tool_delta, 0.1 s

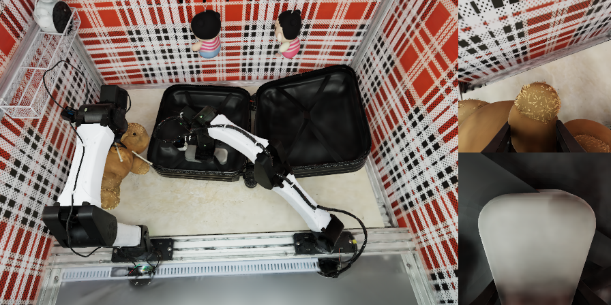R -93 874 500, -7 100 6, 9 -5 99, 60. L -404 665 427, -63 75 21, 33 1 94, 40. Camera 930, 0 86 50, 100 1 0

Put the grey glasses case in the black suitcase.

R497498510500499500489 L500500500500500500490
